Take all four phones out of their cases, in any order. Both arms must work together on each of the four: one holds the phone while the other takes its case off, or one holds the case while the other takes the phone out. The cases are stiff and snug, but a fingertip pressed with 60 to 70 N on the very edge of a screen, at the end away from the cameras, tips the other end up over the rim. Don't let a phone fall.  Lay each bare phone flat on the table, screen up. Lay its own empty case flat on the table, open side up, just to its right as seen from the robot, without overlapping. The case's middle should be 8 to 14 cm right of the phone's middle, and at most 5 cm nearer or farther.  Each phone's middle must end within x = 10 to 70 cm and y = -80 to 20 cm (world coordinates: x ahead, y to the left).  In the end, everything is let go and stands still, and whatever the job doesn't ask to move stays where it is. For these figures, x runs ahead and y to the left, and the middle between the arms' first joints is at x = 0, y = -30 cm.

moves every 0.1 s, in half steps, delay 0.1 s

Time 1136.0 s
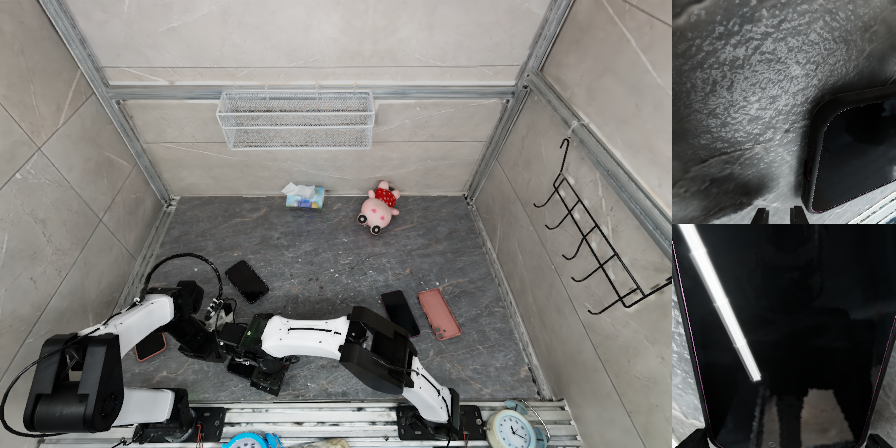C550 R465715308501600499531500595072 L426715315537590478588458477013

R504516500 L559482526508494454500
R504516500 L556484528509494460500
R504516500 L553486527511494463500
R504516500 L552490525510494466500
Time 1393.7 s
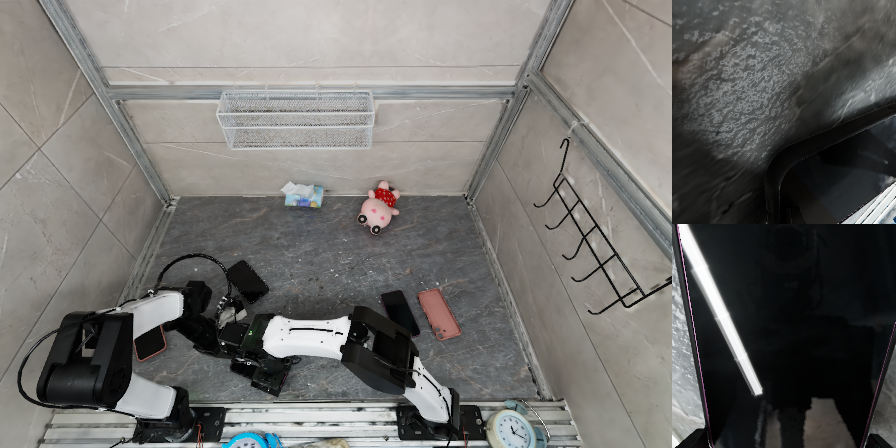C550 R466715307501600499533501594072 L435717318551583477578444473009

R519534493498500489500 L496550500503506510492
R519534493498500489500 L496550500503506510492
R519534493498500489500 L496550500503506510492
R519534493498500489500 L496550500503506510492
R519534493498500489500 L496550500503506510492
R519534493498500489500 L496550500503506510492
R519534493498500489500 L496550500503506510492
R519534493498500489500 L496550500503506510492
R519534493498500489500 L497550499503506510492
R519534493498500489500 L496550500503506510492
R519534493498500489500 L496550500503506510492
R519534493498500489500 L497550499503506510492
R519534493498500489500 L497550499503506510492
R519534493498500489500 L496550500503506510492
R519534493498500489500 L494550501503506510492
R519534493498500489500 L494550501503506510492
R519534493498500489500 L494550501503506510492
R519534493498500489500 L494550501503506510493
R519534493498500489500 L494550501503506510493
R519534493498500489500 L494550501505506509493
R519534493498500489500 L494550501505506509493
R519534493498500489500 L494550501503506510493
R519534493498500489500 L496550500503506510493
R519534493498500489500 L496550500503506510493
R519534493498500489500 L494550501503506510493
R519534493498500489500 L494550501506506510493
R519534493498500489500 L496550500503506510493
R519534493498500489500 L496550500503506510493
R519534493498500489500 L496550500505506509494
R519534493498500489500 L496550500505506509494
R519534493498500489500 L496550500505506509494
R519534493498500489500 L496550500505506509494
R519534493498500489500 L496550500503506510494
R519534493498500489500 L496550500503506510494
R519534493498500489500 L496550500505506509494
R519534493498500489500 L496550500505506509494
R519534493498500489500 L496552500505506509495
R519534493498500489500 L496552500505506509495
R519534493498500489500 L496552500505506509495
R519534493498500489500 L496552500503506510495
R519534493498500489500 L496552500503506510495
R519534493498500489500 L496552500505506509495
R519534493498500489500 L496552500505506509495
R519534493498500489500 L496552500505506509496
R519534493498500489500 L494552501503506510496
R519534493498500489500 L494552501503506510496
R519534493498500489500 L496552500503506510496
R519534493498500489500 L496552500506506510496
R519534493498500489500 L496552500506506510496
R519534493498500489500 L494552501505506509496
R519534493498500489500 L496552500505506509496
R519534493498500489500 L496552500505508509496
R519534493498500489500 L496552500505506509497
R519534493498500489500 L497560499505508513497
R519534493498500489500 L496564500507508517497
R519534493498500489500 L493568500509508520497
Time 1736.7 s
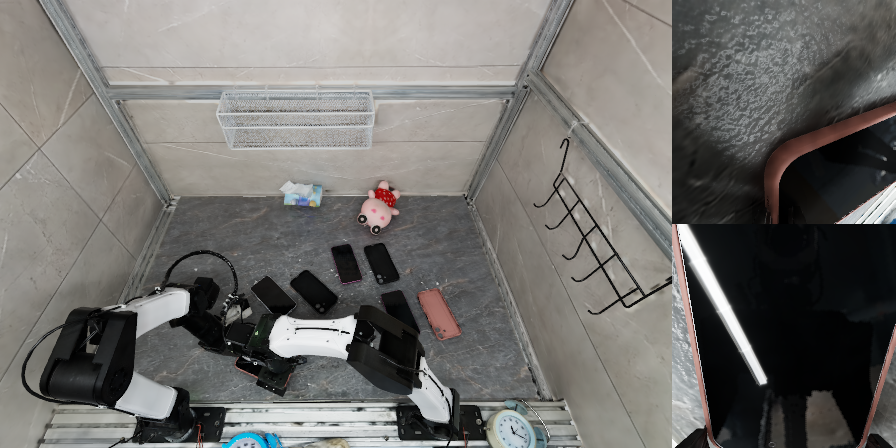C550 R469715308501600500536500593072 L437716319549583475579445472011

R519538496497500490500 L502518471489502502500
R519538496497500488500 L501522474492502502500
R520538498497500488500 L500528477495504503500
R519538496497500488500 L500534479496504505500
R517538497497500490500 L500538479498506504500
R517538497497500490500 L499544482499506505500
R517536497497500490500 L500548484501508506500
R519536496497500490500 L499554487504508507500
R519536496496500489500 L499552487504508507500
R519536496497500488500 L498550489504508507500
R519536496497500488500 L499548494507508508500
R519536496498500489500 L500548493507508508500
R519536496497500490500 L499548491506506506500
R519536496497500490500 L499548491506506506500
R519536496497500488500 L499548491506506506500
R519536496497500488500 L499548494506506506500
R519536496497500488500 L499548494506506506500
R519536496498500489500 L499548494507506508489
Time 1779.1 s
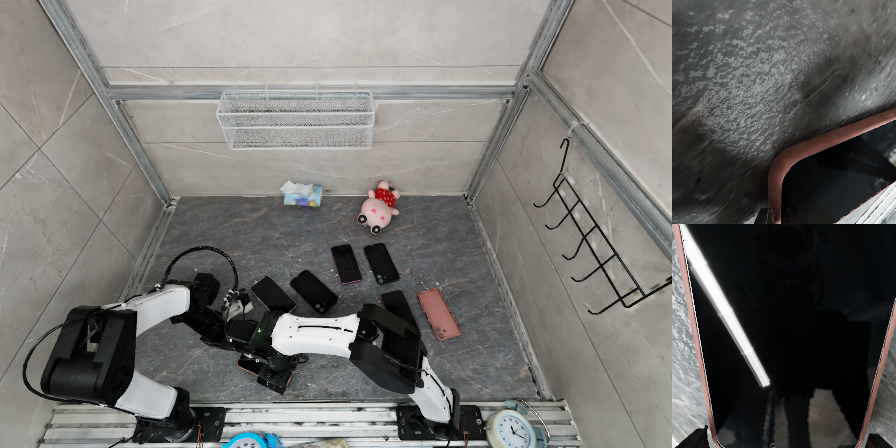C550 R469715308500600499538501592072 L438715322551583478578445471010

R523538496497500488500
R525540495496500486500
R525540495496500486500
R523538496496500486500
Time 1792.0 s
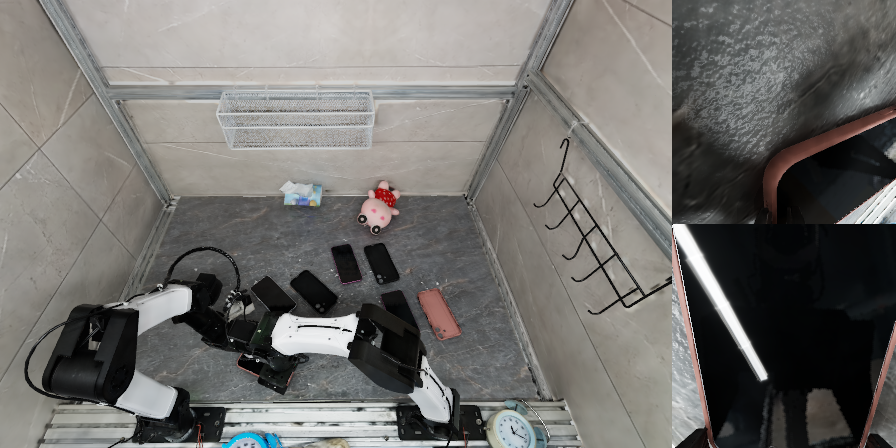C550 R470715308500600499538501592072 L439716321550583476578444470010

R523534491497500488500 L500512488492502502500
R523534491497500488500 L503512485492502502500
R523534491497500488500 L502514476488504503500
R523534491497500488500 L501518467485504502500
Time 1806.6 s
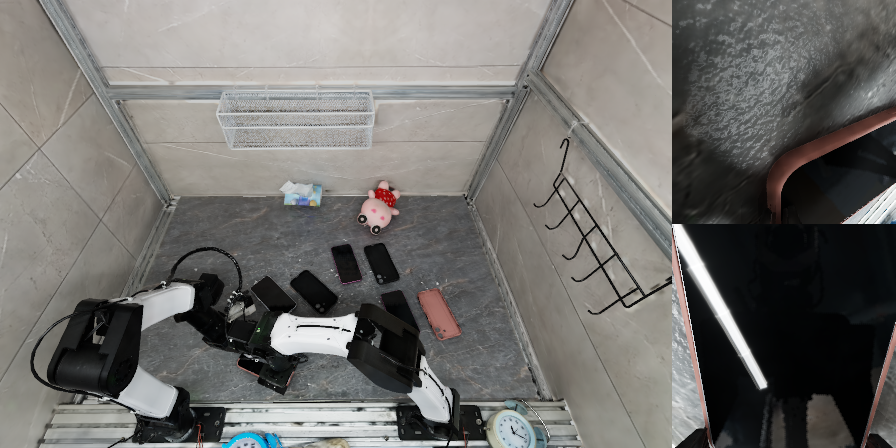C550 R470715308501600498538501592072 L439717321549583474577444470007

R561614481492500470500 L510568482503508505495
R561614481492500470500 L510568482503508505495
R561614481492500470500 L510568482503508505495
R559612482492500470500 L510566482503508505495
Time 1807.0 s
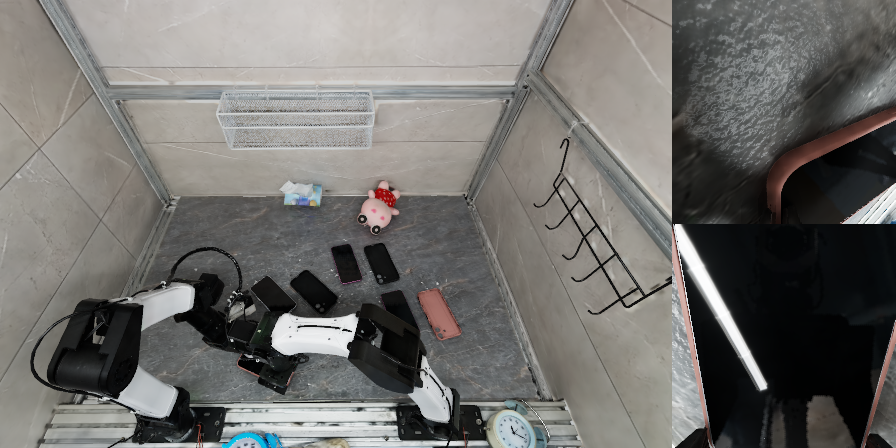C550 R470715308500600499538501592072 L439717321549583474577444470007

R559612482492500470500 L510566482503508505495
R559612482492500470500 L510566482503508505495
R559614482492500470500 L510566482503508505495
R559616482492500470500 L512566484503508505495
R559618482492500470500 L510566482503508505495
R561620481492500470500 L510566482503508505495
R561620481492500470500 L510566482503508505495
R561620481492500470500 L510566482503508505495
R561622481492500470500 L512566484503508505495
R561622481492500470500 L510566482503508505495
R561622481492500470500 L510566482503508505495
R561622481492500470500 L512566484503508505495
R561622481492500470500 L510566482503508505495
R561622481492500470500 L510568482503508505495
R561622481492500470500 L510568482503508505495
R561622481492500470500 L510568482503508505495
R561622481492500470500 L510568482503508505495
R561622481492500470500 L510568482503508505495
R561624481492500470500 L512568484503508505495
R561622481492500470500 L508574486507510508495
R561622481492500470500 L505580488508512509495
R561624481492500470500 L502584492512512512495
R561624481492500470500 L499594494513514514495
R561624481492500470500 L495600496515514517495
R561624481492500470500 L495606499517514518495
R561622481492500470500 L495606499517514518495
R561622481492500470500 L495606499517514518495
R561622481492500470500 L496606498516514516495
R561624481492500470500 L496606498516514516495
R561624481492500470493 L496606498517514518495
R561624481492500470493 L496606498517514518495
R562620480492500470495 L496606498517514518495
R567630479491500466500 L498620489514516520500
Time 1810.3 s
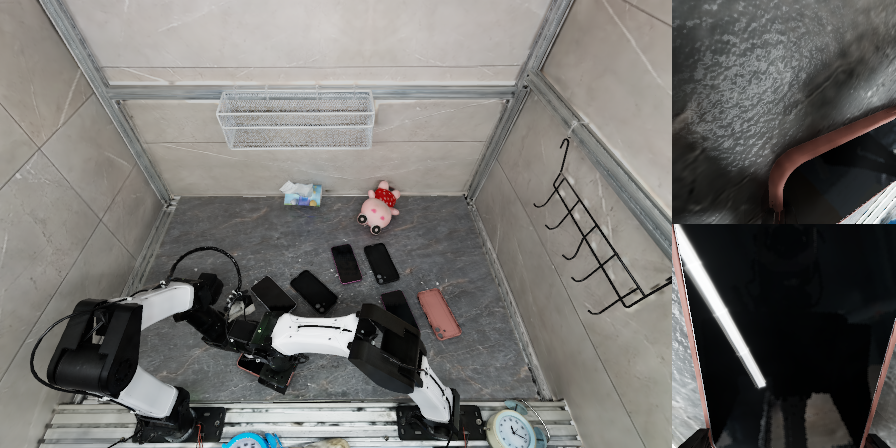C550 R470715308500600498538502592068 L439716321550583474577444470003

R572628481492500463500 L496614493516516519500
R568624481491500466500 L494614490514516520500
R562612483493500469500 L491606493516514519500
R563618482493500469500 L496620489514516520500
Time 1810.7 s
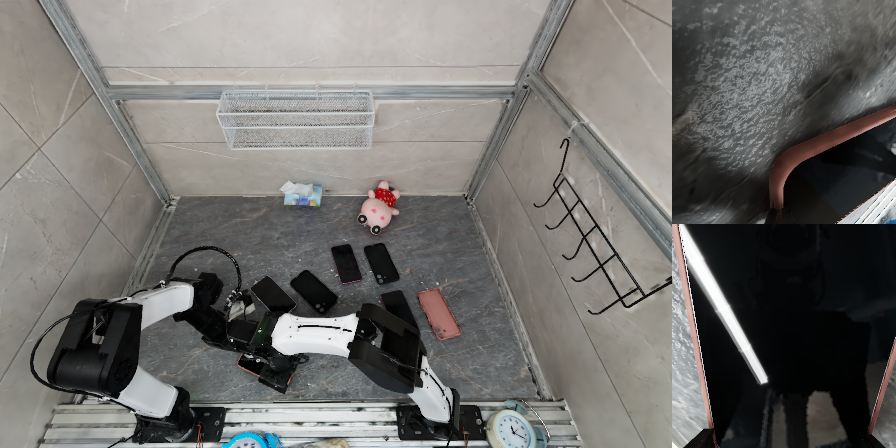C550 R470716308500600498538502592065 L439716322550583474577444470001

R563620482493500469500 L496616489514514520500
R564620483493500469500 L499626487514518520500
R563620482493500469500 L498622489514514520500
R563622482493500469500 L500628484514516520500
R566624482495502468500 L507658484519520521500
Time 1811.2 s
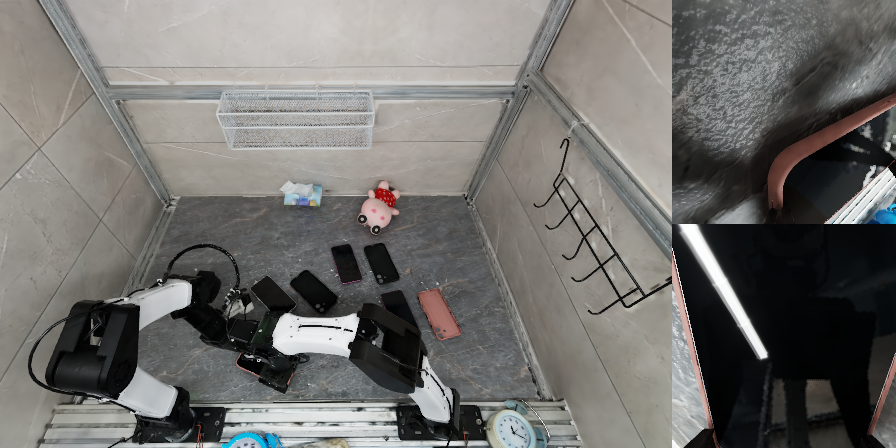C550 R470715308499600498537502593065 L438714321550582473577443471001

R566624482494502466500 L506652490518516519500
R500500500500500500500 L500500500500500500500
R500500500 L500500500500500500500
R502502499 L504518495
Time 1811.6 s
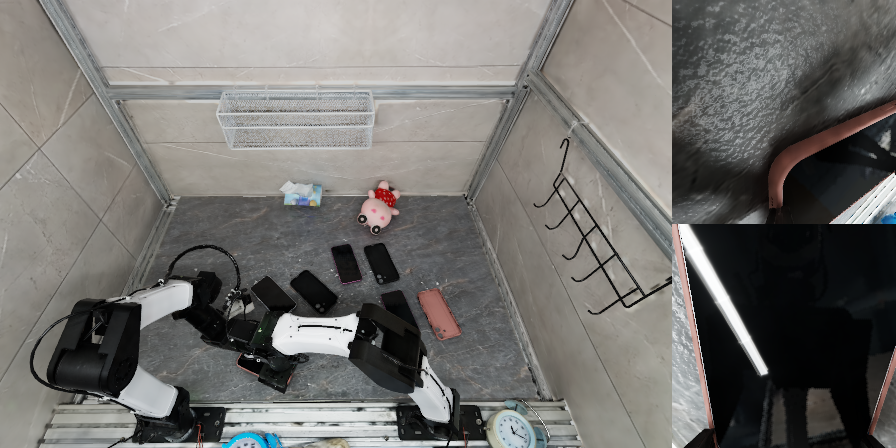C550 R469715308499600498537502593065 L438715322550582473577444471000

R502504499 L501518497
R502504499 L500514496
R502504499 L501514495
R502504499 L501512495
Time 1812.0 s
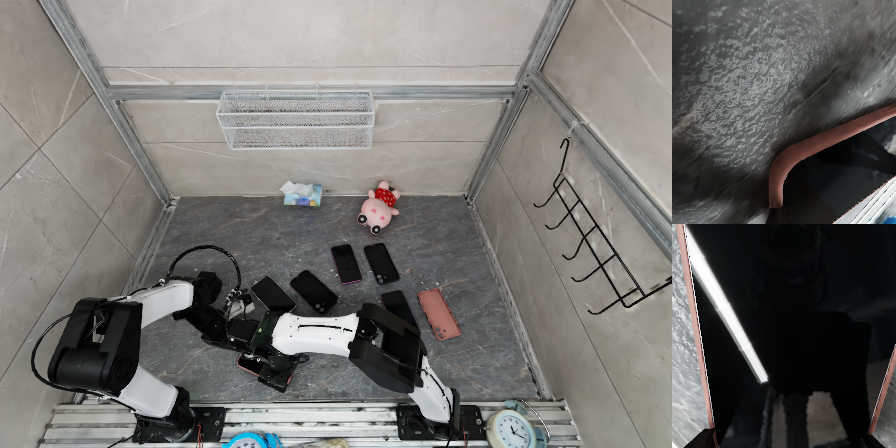C550 R469715308499600498537503593065 L438716322550583474577444470000

R502500499 L500508496
R502496499 L497504495
R502494499502502496500 L499504494504498502514
R502490499503502494500 L499504494507494505511
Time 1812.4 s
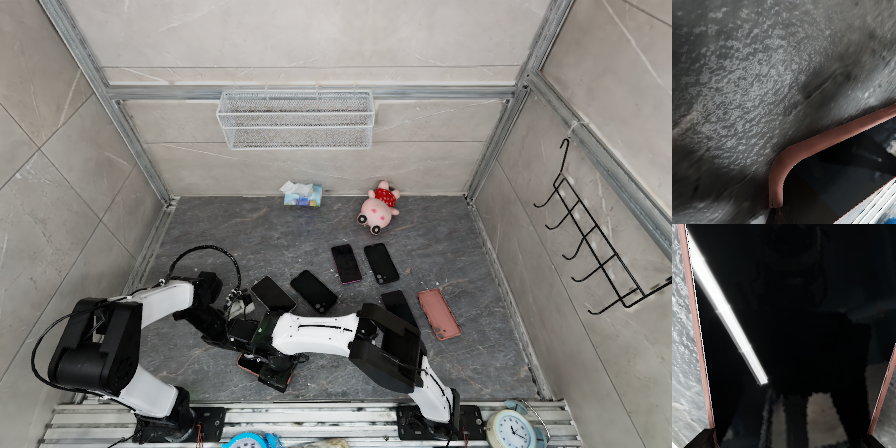C550 R469715308499600498537503593065 L438716322550583474577444470003

R503492498503502494515 L499506494507494505508
R506494499502502496515 L497504502506494503500
R508496498502502496508 L495504507505494504500
R507496496 L494504506
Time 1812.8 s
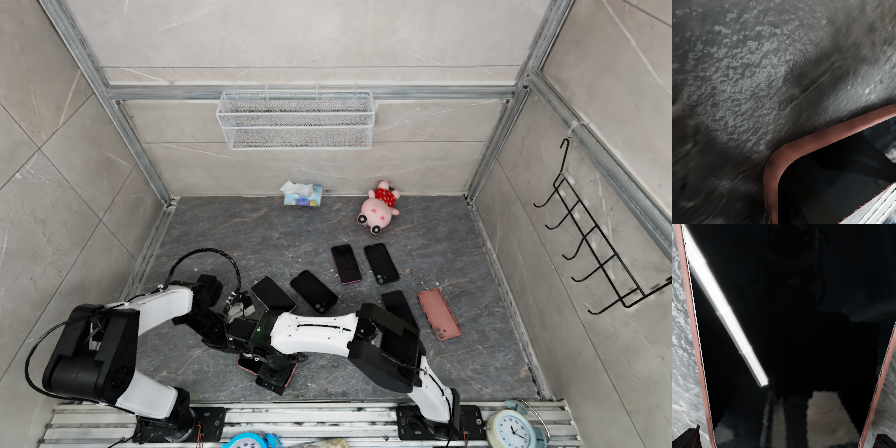C550 R469715309499600499538502593079 L439716321550583477578445469012

R507496496 L494504501
R507496496 L494502501
R507496496 L494502501
R507496496 L496502500
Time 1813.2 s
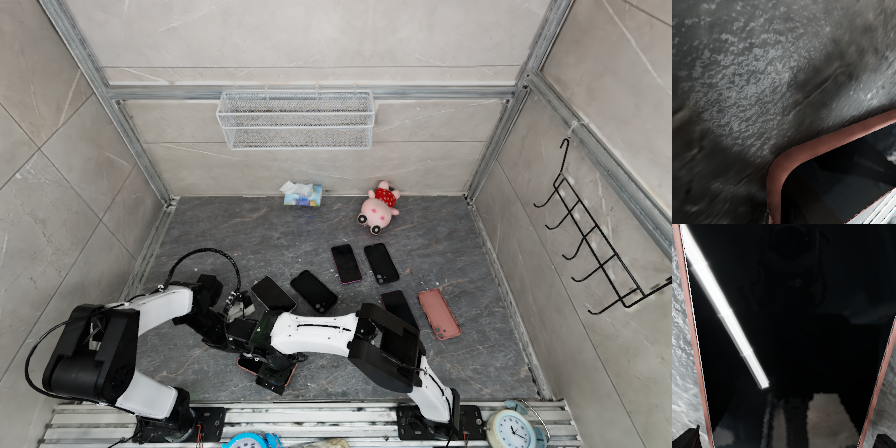C550 R469715309500600499538501593079 L439717321550584477578445470012

R504496495 L496502500
R504496495 L496502500
R502496496 L496502500
R500496500
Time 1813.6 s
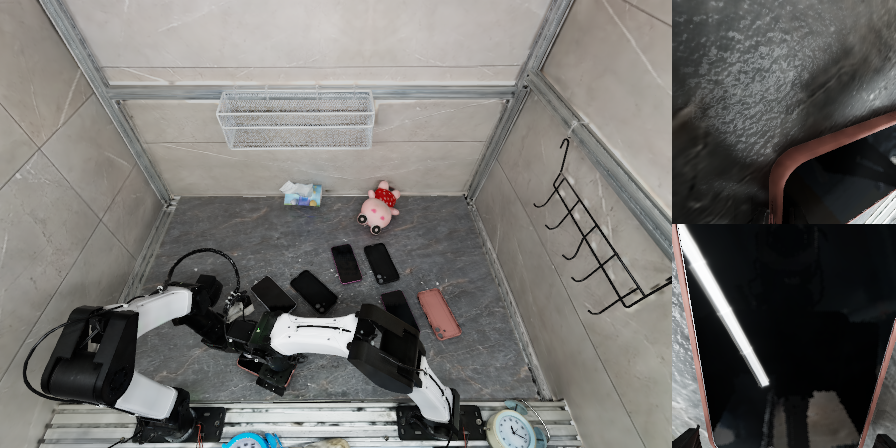C550 R470715308501600499538500592079 L439717321550584478579446471012

hold
hold
R498496501
R498496501
R498496501
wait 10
R498498501498500501492
R498498501498500501492
R499498498498500501495
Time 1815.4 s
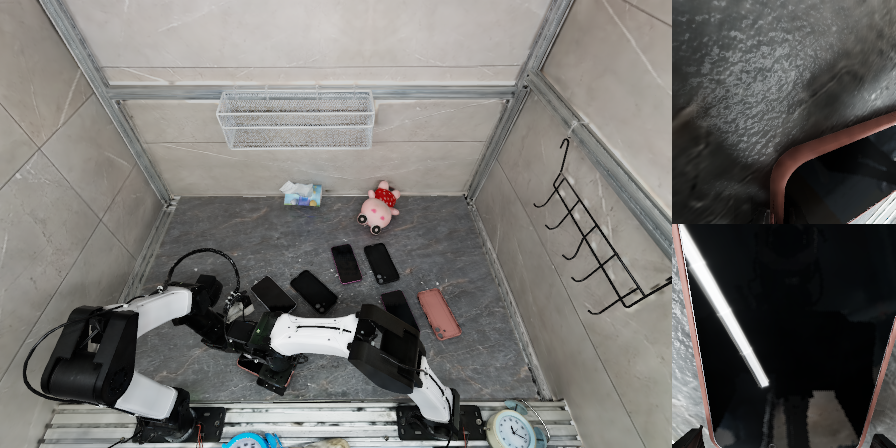C550 R470715308501600499538500592074 L439717321549584478579446471012

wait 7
R500500500 L500496500
R502500499 L500490500
R504500500 L496488498501502497500
R504500500 L494488494
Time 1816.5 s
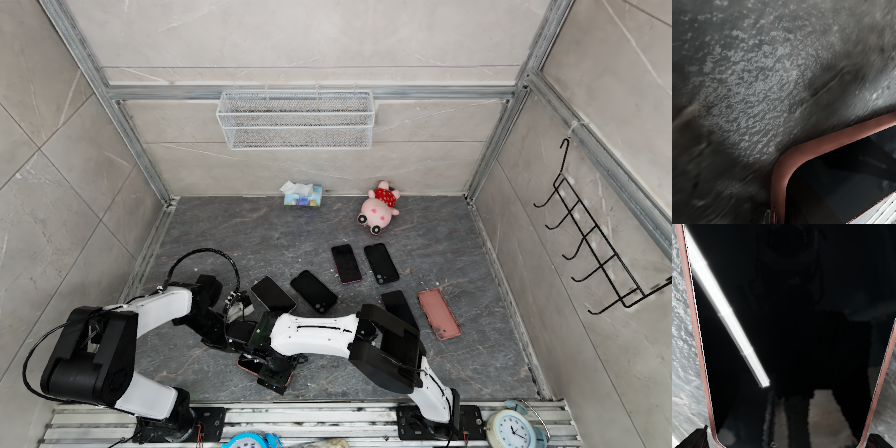C550 R470714308501600499538501592072 L438717321548585478579447470012

R506502499 L499488494499502494500
R506506499 L501488495497500495500
R506508499 L504488495496500493500
R508508498 L507488496496500493500
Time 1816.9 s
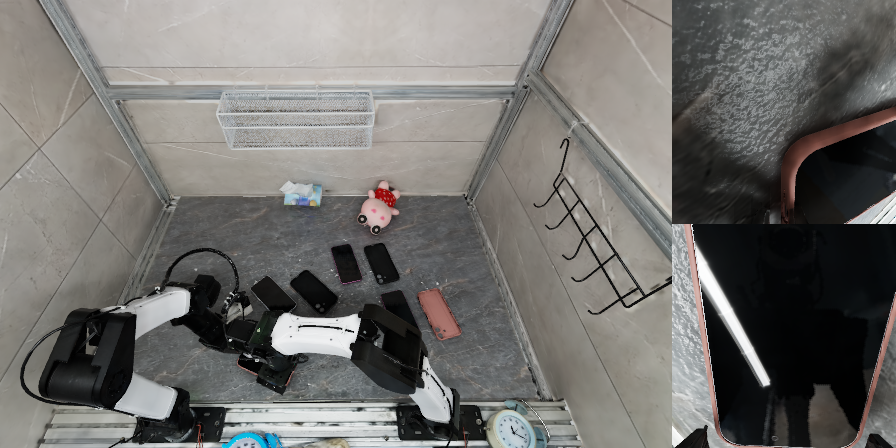C550 R469714308500600499538501592072 L437717321547586478580449468012

R508508498 L507488496496498493500
R506508499 L507488496496498493500
R502504499 L509488499498498492500
L508488502499498491500
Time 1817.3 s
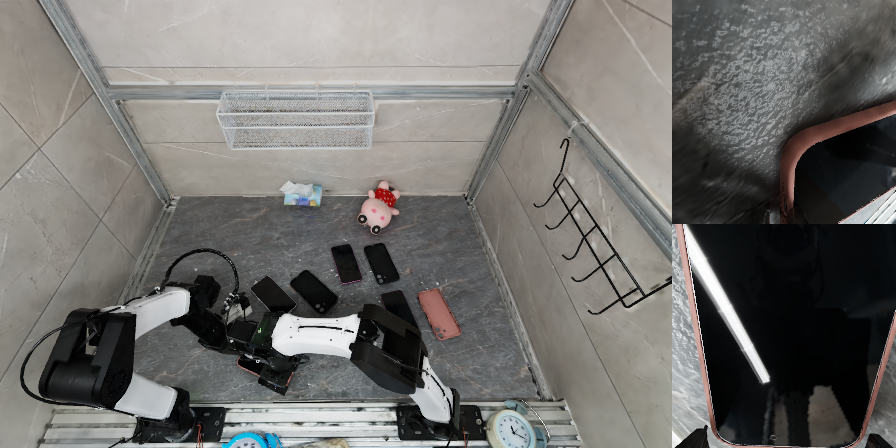C550 R471714308501600499538500592072 L436716320547585477580448469012

L510490506500498493500
L509492507501498495500
L509494507
L507494508
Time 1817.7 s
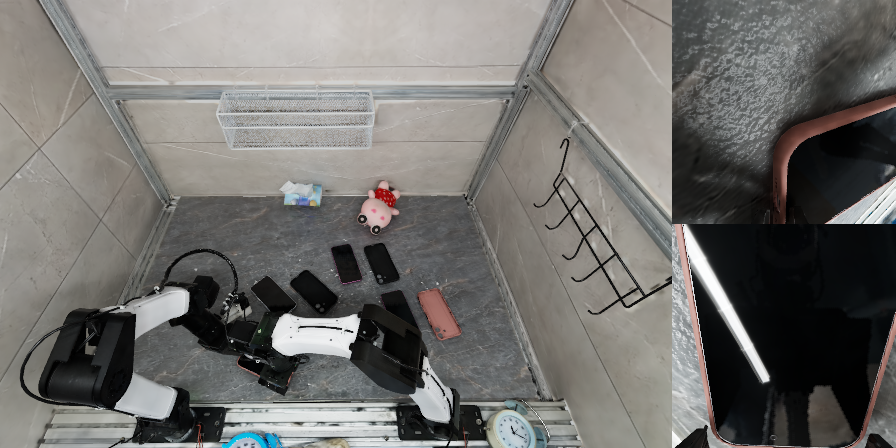C550 R471714308501600499538500592072 L437716320549584476578446470012

L504496507
L503498505
hold
hold
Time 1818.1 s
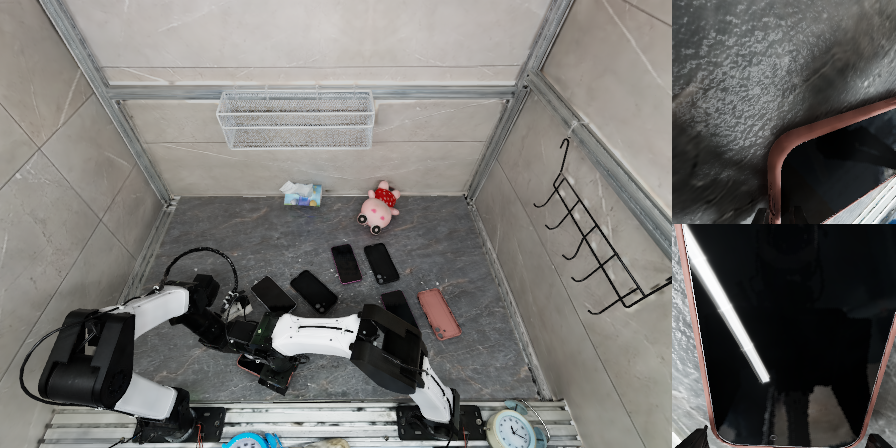C550 R471714308501600499538500592072 L438715321550584477578445470012

hold
hold
R501502502502502499500
hold
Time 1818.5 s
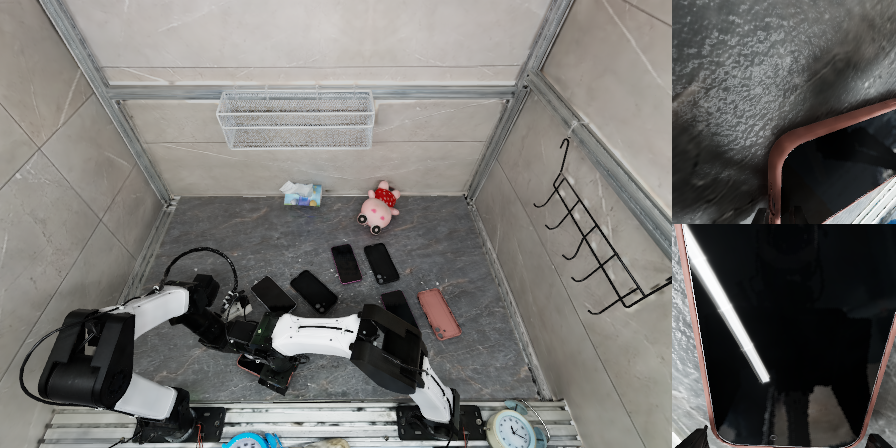C550 R471714308501600499538500592072 L438715321550584477578445470012

hold
hold
hold
hold
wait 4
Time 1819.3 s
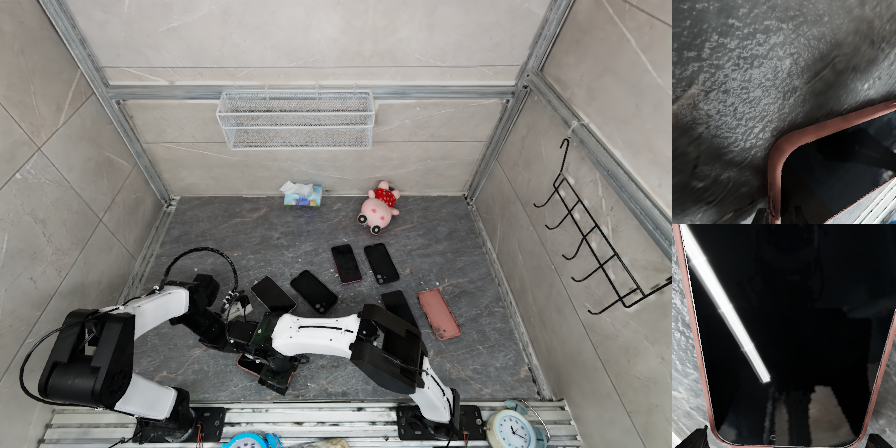C550 R471714308501600499539500592072 L438715321550584478578446470012

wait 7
R500504500
R500508500
R500510500
R499512498
R502516499499500498500
R503520498
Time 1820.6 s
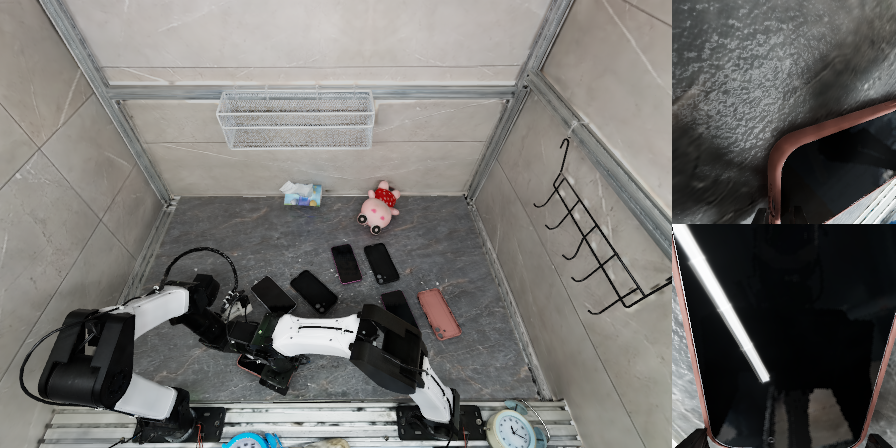C550 R471715308502600499539500592072 L438715321550584478578446470012

R506524499497500495500
R510528497496500493500
R513532495498500492500
R514538492497500490500
R515538494497500490500
R516536495497500490500
R516536495497500490500
R515536494497500490500
R515536494497500490500
R515536494496500489500
R516536495497500490500
R516536495497500490500
R515536494497500490500
R515536494497500490500 L500502500
R515536494497500490500 L503504501
R516536495497500490500 L503504501
R516536495496500489500
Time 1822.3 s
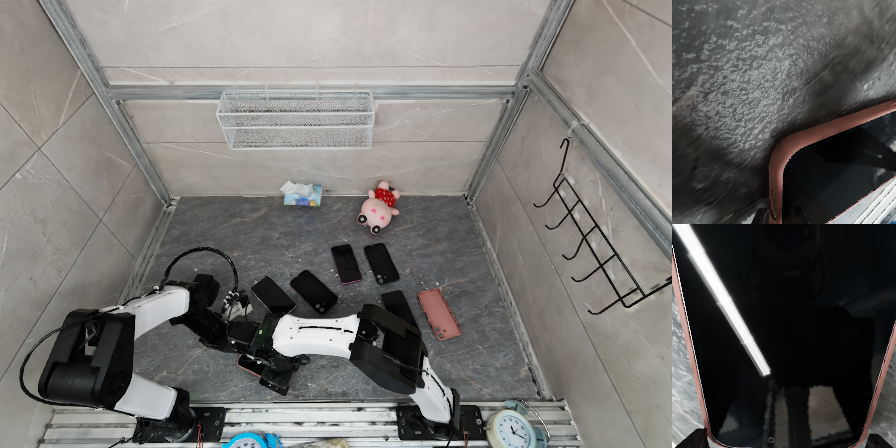C550 R471715308502600499539500592072 L438715321550584478578446469012

R516536495497500490500
R515536494497500490500
R515536494497500490500
R515536494496500489500
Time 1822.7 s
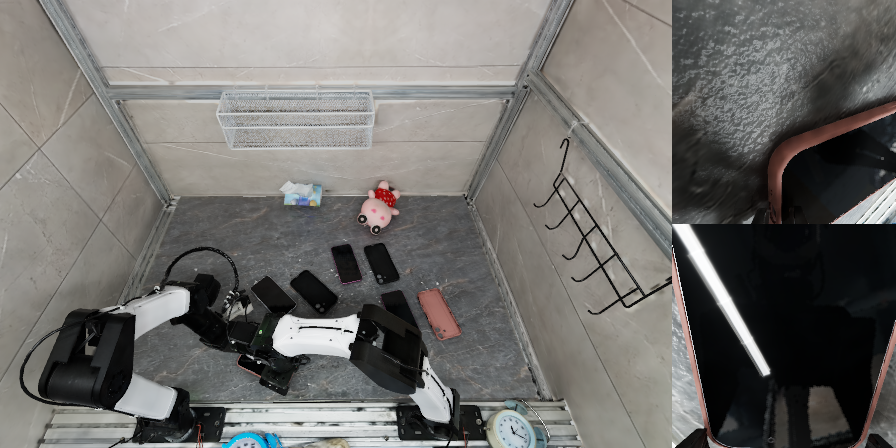C550 R471715308502600499539500592072 L438715321550584478578446469012

R516536495496500489500
R515536494497500490500
R505520497497500495500
R496502500498500501500
R496498500
R497494499
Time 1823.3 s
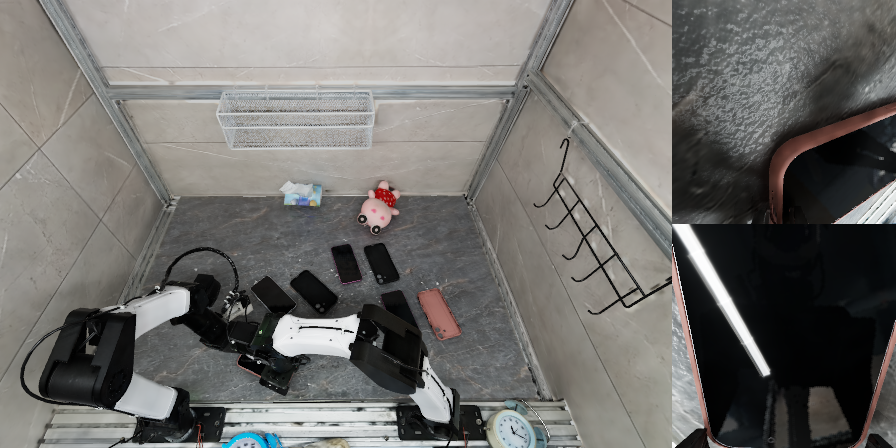C550 R471715308501600499539500592072 L438715321550584478578446470012

R496494498
R495494499
R490496499
R488496500
R488496500
R489496502
R489498502
R488498500
R491498501
R496502498
R501506497
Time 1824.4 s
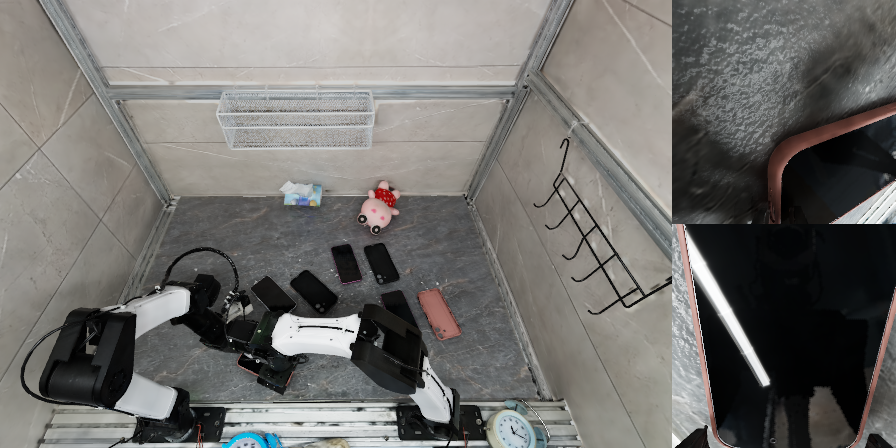C550 R469714308499600500539500592072 L438715321550584478578446470012

R503506498
R503504498
hold
hold
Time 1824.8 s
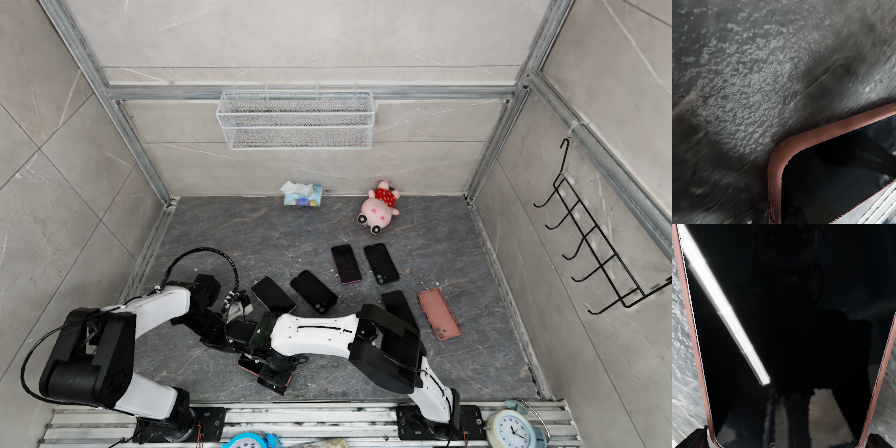C550 R470715308501600499539500592072 L438715321550584478578446470012

hold
hold
hold
hold
hold
hold
hold
hold
R501500502
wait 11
R500502500
R499504498
R502508499
R502510499
R505516497501500497500
R507520496500500496500
R510524497499500494500
R513528495499500491500
R515532494498500489500
R519538493498500489500
R519538493497500488500
R519538493497500488500
R519536493497500488500
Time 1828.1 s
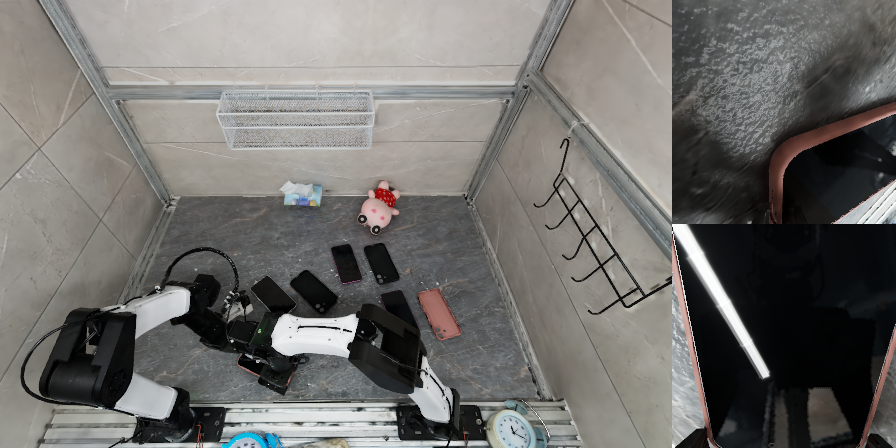C550 R470715308501600499539501592072 L438715321550584478578446470012

R519536493497500488500
R519538493497500488500
R519538493497500488500
R519536493497500488500
R519536493497500488500
R519536493497500488500
R519536493497500488500 L501502497497502499500
R519538493497500488500 L503504494497504499500
R519538493497500488500 L505506493496504500500
R519536493497500488500 L503506494496504500500
R519538493497500488500 L502508492495504499500
R519538493497500488500 L502508487493502500500
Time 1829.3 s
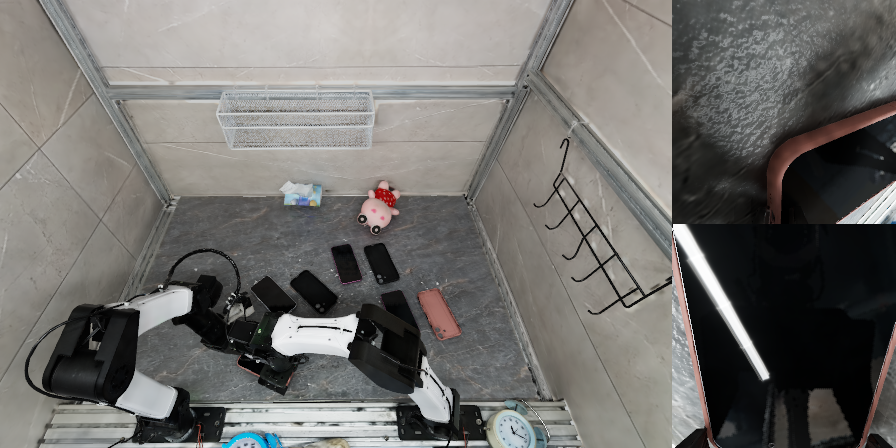C550 R470715308501600499539501592072 L438716320549584475578445470012

R519538493497500488500 L501512478491504501500
R519538493497500488500 L501516469487504501500
R519538493497500488500 L500518472489504502500
R519538493497500488500 L499520475490504503500
R519538493497500488500 L499528478493506504500
R519538493497500488500 L496534481496508505500
R519538493497500488500 L497540483498508508500
R519538493497500488500 L495544484501508509500
R519538493497500488500 L494550485502508511500
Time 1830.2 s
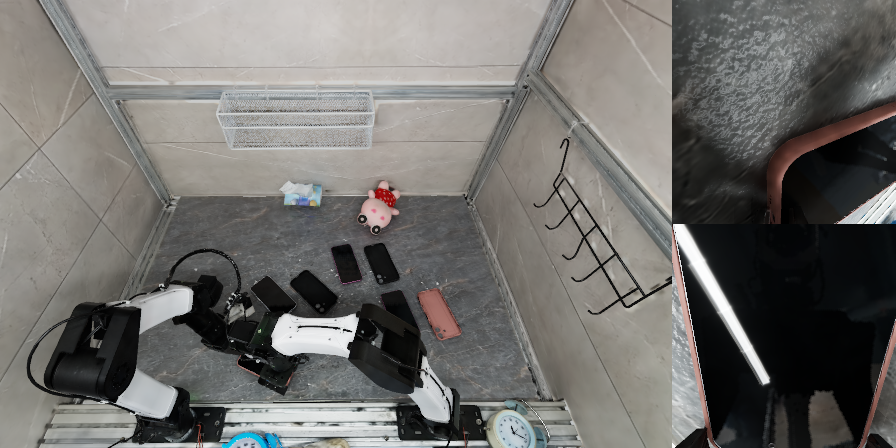C550 R470715308501600499539501592072 L438717320549583475578445470012

R519538493497500488500 L492554491504510511500
R519538493497500488500 L493556495507510512500
R519536493497500488500 L493554495507510512500
R519538493497500488500 L494552497506510510500
R519538493497500488500 L494552497506510510500
R519538493497500488500 L494552497507510512500
R519538493497500488500 L494552497507510512500
R519538493497500488500 L494552497507510512500
R519538493497500488500 L494552497506510510500
R519538493497500488500 L494552497507510512500
R523544491498500485500 L494552497507510512500
R525548492497500483500 L494552497507508512500
R529554490497500483500 L494552497507508512500
R532558491496500481500 L494552497507508512500
R535562489495500480500 L494552497507508512500
R539568487494500478500 L494552497507508512500
R539568487494500478500 L493552495507508512500
R539568487496500477500 L493552495507508512500
R539568487496500477500 L493552495507508512500
R539568487496500477500 L494552497507508512500
R540568488494500478500 L493552495507508512500
R540568488494500478500 L494552497507508512500
R539568487494500478500 L494552497507510512500
R539568487496500477500 L493552495507508512500
R539568487496500477500 L493552495507508512500
R543574486494500474500 L493552495507508512500
R545580485494500474500 L493552495507508512500
R548584483493500472500 L493552495507508512500
R551588484492500470500 L493552495507508512500
R554592482491500468500 L493552495507510512500
R556598481491500466500 L493552495505510513500
R557598483491500466500 L493552495505508513500
R555596484492500467500 L493552495505508513500
R554596482492500467500 L493552495505508513500
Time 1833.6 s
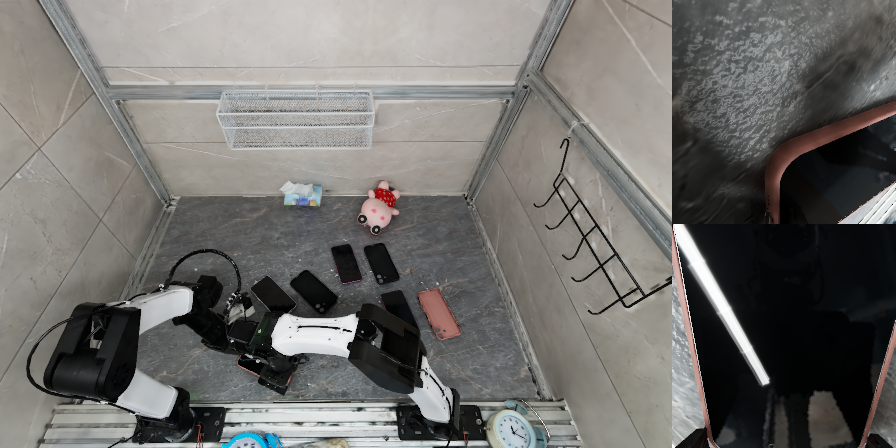C550 R470716308501600499539501592072 L439717320550583475578445470012

R553596483492500467500 L493552495505508513500
R554596482492500467500 L491552496507508512500
R554596482492500467500 L491552496507508512500
R554596482491500468500 L493552495505508513500
R554596482491500468500 L493552495505510513500
R554596482491500468500 L491552496505508513500
R559602482491500466500 L491552496505508513500
R561608481490500464500 L491552496505510513500
R565612480491500461500 L491552496505510513500
R567618479490500459500 L491552496505510513500
R571622479490500459500 L491552496505508513500
R572622476490500459500 L491552496505508513500
R572622476490500459500 L491552496505508513500
R572620476490500459500 L491552496505508513500
R573620478490500459500 L491552496505508513500
R573620478490500459500 L491552496505508513500
R573620478488500460500 L491552496505508513500
R572620476488500460500 L491552496505508513500
R572620476490500459500 L491552496505508513500
R573620478490500459500 L491552496505508513500
R573620478490500459500 L491552496505508513500
R573620478490500459500 L491552496505508513489
R572620476490500459500 L491552496505510513489
R572620476490500459500 L491552496505508513490
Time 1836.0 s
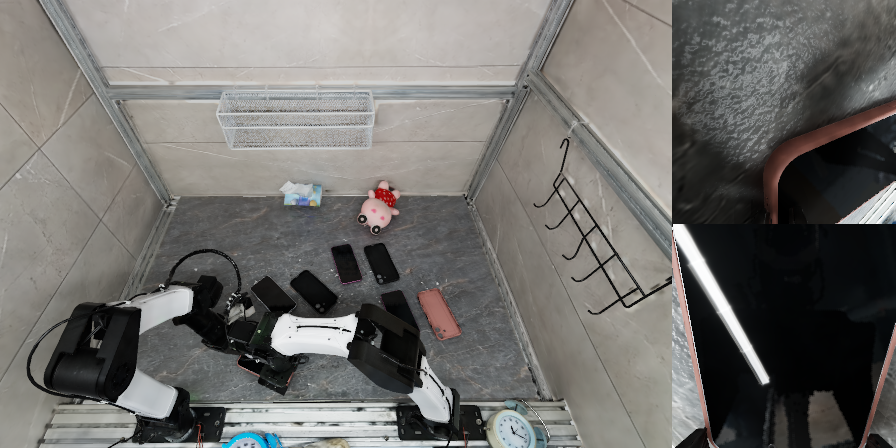C550 R470716308501600499539501592072 L439717320550583475577444470012

R572620476488500460500 L491552496505508513490
R573620478490500459500 L491552496505508513490
R572620476490500459500 L491552496505508513490
R572620476490500459500 L491552496505508513490
R572620476490500459500 L491552496505508513491
R573620478490500459500 L491552496505508513491
R573620478490500459500 L491552496505508513491
R573620478490500459500 L491552496505508513491
R572620476488500460500 L491552496505508513491
R572620476488500460500 L491552496505508513491
R500500500500500500500 L500500500500500500491
hold
R506514499 L494498494
R508514498 L494500494498502501494
R508516498 L496502493
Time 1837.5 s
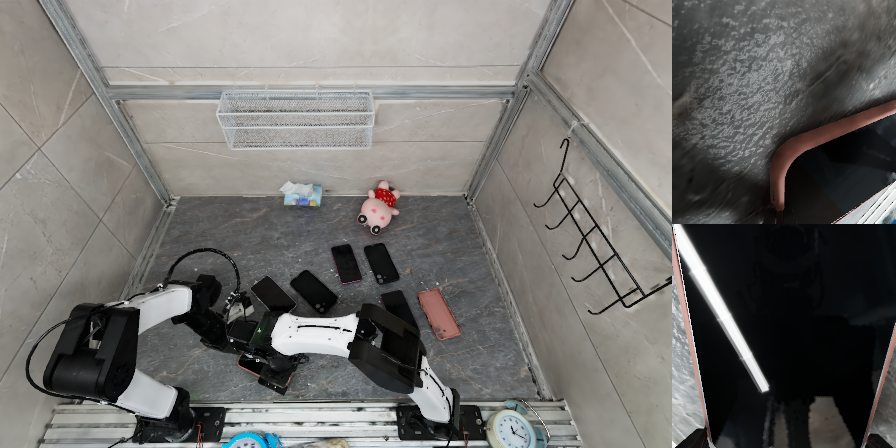C550 R470715308501600499539501592072 L438716320549583475578445469003

R508516498 L496502493
R508516498 L496502493
R520534495497500488500 L498502492
R534550491494500482500 L498502492
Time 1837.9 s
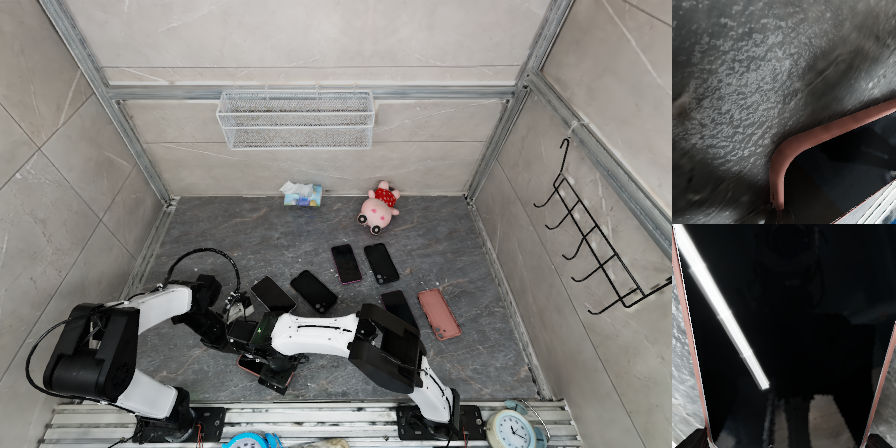C550 R470715308501600499539501592072 L438716320550583475577445469002

R547566486493500476500 L498502492
R560584484492500470500 L498502492
R568596481490500464500 L498502492
R571604479488500460500 L498502492
R577612478489500458500 L498502492
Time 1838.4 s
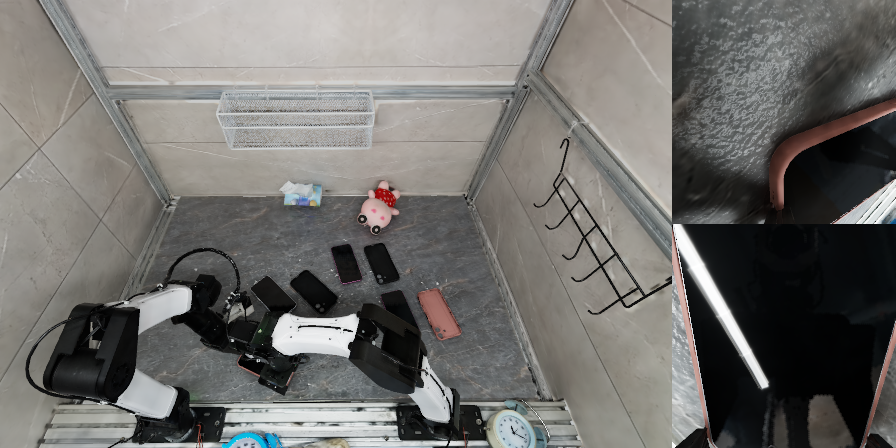C550 R470715308501600498539501592072 L438716320550583475577445469002

R577612478489500458500 L496502493
R581616476488500456500 L496502493
R585618476488500456500 L498502492
R584614474488500456500 L498502492
R584614474488500456500 L498504492
R585614476488500456500 L498504492
R584614474488500456500 L498504492
R584614474488500456500 L498504492
R585614476488500456500 L498504492
R584612474488500456500 L498504492
R584612474488500456500 L498504492
R584612474490500455500 L498504492
R583612475488500456500 L498504492
R584612477488500456500 L498504492
R584612477490500455500 L498504492
R583612475490500455500 L498504492
R500500500500500500500 L498504492
L498504492
R507512496 L498504492
R510514497499500494500 L496504493
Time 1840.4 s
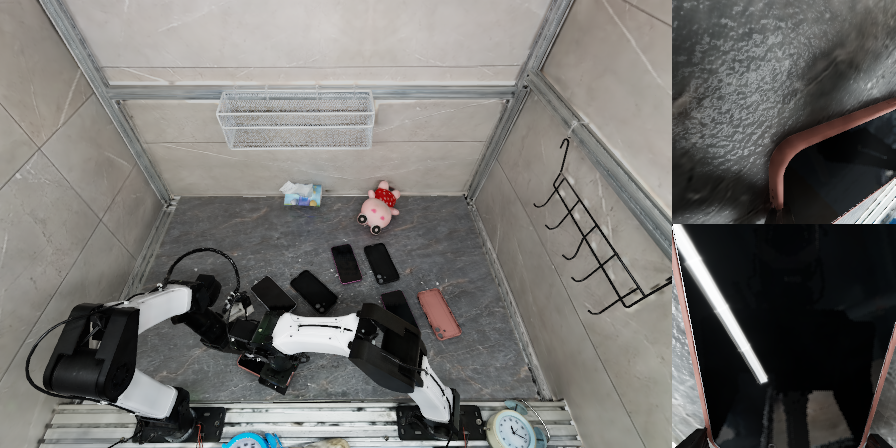C550 R471715308501600498539502592072 L438716320550583475577444469001

R510512497499500494500 L498504492
R510510497 L498504492
R508508498 L498504492
R508508498 L498504492
R514516496499500491500 L498504492
R519522496498500489500 L498504492
R520526495497500488500 L498504492
R524530493496500486500 L498504492
R526536494495500484500 L498504492
R530540492497500483500 L498504492
R532544491496500481500 L498504492
R530544492496500481500 L498504492
R532542491496500481500 L498504492
R532542491496500481500 L498504492
R530542492496500481500 L498504492
R532542491496500481500 L498504492
R532542491496500481500 L498504492
R532542491494500482500 L498504492
R532542491494500482500 L498504492
R536550490495500480500 L498504492
R540556488494500478500 L498504492
R542560489495500475500 L498504492
R546566487494500474500 L498504492
R549570488494500474500 L498504492
R552574486493500472500 L498504492
R552578486492500470500 L498504492
R550576487493500472500 L496504493
R550576487493500472500 L498504492
R552576486492500470500 L498504492
R550574487493500472500 L498504492
R552576486493500472500 L496504493
R552576486492500470500 L496504493
R550574487493500472500 L498504492
R550574487493500472500 L498504492
R552576486492500470500 L498504492
R550574487493500472500 L498504492
R552576486493500472500 L498504492
R556582486492500467500 L496504493
R556586486492500467500 L496504493
R558590485491500466500 L498504492
R563596482490500464500 L498504492
R564598483490500464500 L498504492
R568604481489500462500 L496504493
R568604481489500462500 L496504493
R568604481489500462500 L498504492
R568602481491500461500 L498504492
R568602481491500461500 L498504492
R568602481491500461500 L496504493
R566600482490500464500 L496504493
R566600482490500464500 L498504492
R568600481489500462500 L498504492
R568602481491500461500 L498504492
R571608479490500459500 L496504493
R572610481490500459500 L498504492
R574614480489500458500 L498504492
R576614479489500458500 L498504492
R576612479490500459500 L498504492
R576610479490500459500 L498504492
R576612479490500459500 L498504492
R577612478489500458500 L498504492
R578610480489500458500 L498504492
R578610480489500458500 L496504493
R577610478489500458500 L496504493
R577610478489500458500 L498504492
R578614480489500458500 L498504492
R580618479491500457500 L498504492
R580618479491500457500 L498504492
R582618478490500455500 L498504492
R582618478490500455500 L498504492
R582616478490500455500 L498504492
R582616478490500455500 L498504492
R582616478490500455500 L498504492
R580618479490500455500 L498504492
R580618479491500457500 L498504492
R580618479491500457500 L498504492
R580618479490500455500 L498504492
R582618478490500455500 L498504492
R582616478490500455500 L498504492
R582618478490500455500 L498504492
R500500500500500500500 L498504492
L498504492
R506512499 L498504492
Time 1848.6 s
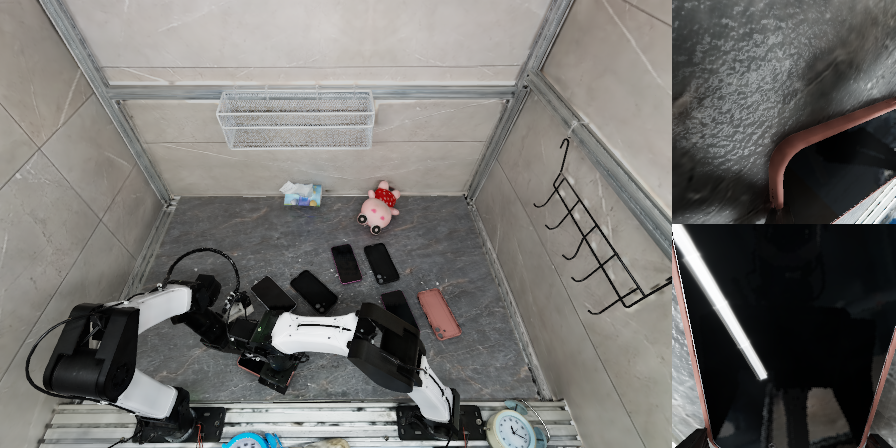C550 R471716308501600497539502592072 L438716321550583475577444469001

R511514498 L498504492
R511512498 L498504492
R510510497 L498504492
R508510498 L498504492
R508510498 L496498493
R506510499 L496494493
R506510499 L498492497499498503514
R506510499 L497490499500496504511
R506510499 L499492498500496504508
R506510499 L503490505
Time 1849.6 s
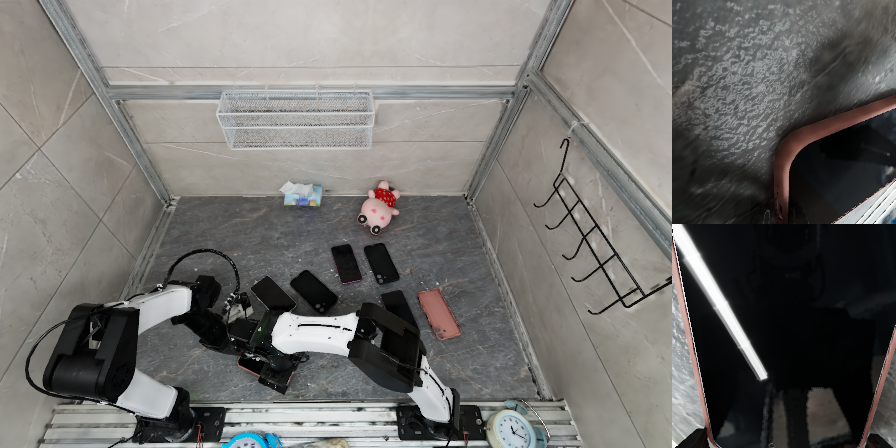C550 R471715308501600497539502592072 L437716320548584474578445469013

R506510499 L503490505
R506510499 L503490505
R506510499 L503490505
R506510499 L503490505
R506510499 L503490505
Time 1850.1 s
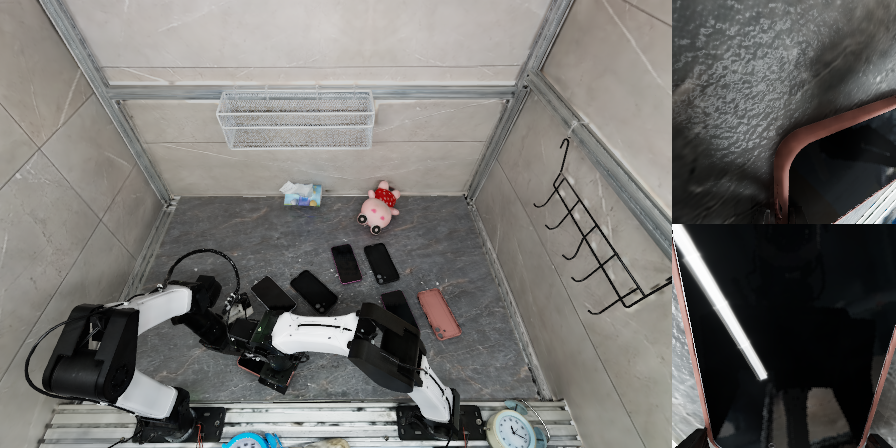C550 R471715308501600497539502592072 L437716320548584475579446470012

R506510499 L503490505
R506510499 L502492508
R506510499 L502494508
R506510499 L502494508
